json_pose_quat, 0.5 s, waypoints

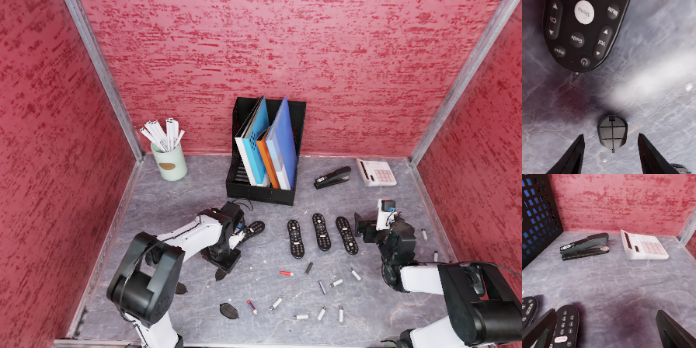R 390 -294 110, 95 1 -32, 2 -100 2, 97. L 261 184 33, -1 0 -100, -52 -85 0, 55. Camera -111 81 910, 65 -1 -76, -1 -100 1
{"right": {"position": [0.390, -0.294, 0.110], "rotation": [0.002, 0.813, 0.012, 0.582], "gripper": 0.097}, "left": {"position": [0.261, 0.184, 0.033], "rotation": [0.001, 0.963, -0.270, -0.003], "gripper": 0.055}}

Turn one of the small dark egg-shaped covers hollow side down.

{"left": {"position": [0.258, 0.184, 0.015], "rotation": [0.003, 0.966, -0.257, 0.003], "gripper": 0.054}}
